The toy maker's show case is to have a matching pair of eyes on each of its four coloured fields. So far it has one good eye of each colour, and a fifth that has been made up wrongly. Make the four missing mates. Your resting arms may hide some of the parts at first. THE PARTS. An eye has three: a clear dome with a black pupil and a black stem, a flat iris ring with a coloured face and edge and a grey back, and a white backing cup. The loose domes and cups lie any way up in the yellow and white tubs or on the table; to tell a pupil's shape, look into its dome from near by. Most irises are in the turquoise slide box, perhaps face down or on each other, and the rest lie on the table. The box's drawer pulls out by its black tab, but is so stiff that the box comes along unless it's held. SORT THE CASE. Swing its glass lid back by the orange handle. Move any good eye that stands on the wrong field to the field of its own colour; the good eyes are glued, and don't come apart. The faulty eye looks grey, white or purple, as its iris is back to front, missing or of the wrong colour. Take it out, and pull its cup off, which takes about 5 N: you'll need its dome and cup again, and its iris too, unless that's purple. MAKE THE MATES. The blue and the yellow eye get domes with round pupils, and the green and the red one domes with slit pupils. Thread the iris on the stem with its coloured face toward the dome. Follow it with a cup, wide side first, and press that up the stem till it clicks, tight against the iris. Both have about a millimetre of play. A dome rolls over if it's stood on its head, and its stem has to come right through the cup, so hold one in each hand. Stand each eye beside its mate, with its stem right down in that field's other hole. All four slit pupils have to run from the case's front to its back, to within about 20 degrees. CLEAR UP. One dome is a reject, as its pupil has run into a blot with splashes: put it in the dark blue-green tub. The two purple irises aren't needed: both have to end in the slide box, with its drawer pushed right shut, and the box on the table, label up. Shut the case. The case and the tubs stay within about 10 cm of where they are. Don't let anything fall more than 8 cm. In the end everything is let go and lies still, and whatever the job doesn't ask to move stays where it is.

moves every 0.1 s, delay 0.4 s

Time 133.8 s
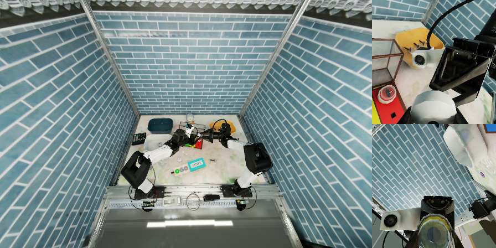C551 R525675362400507504504583444030 L523676360583530548556448435040

R494499490501495501490 L497501492502501500490
R494499490501495501490 L496501492
R494499490501495501490 L494500490502499500490
R495499491501496501490 L493499490502498500490
R497499493500496501490 L492498490503497500490
R499499495 L494498492502498499490
R500499497 L496498494
L497499497
R501501501499500500514 L497499497
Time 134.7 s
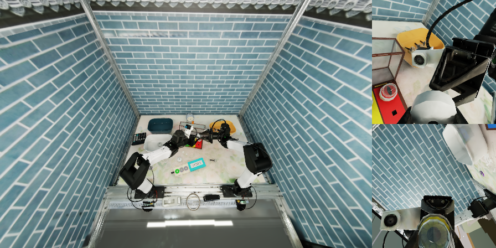C551 R524675361400507502505583445030 L522676359582529549556448436040

R501501501499500500508 L497499497
L497500497
R502501504 L497500497
R502501505500503499500 L498499499
R502501506500504499500 L498499500
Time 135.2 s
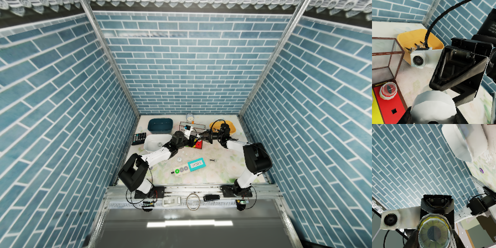C551 R523675359400506499505583445032 L521675358582528550557449436040

R502502508500505499500 L499498500
R504502509500505499500 L500497499
R505502509500505499500 L500497499
R505503509500504499500 L500498499
R505503507500503499500
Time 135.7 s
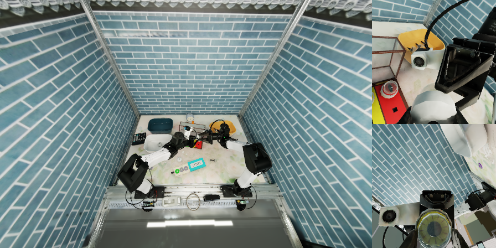C551 R522674357400505495507583445038 L520676357581528551557449436040

R505502507
R504502506
R503502505
R502501505
R502501505
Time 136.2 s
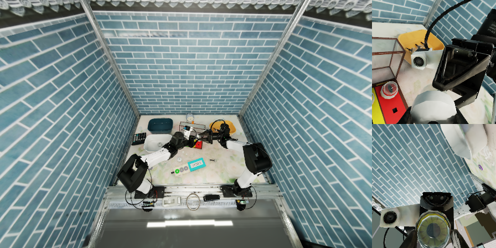C551 R523675358400505496507583445038 L520675357582528551557449436040

R502501505
R502501505
R501500504
R501499503
R500499502
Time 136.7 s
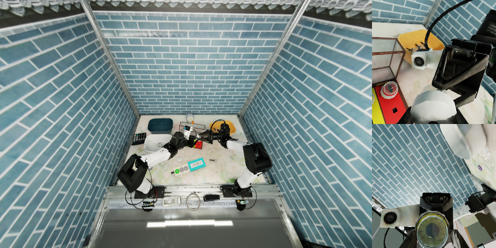C551 R523675358400506497507583445038 L520675357582528551557449436040

hold
hold
hold
hold
R499501500
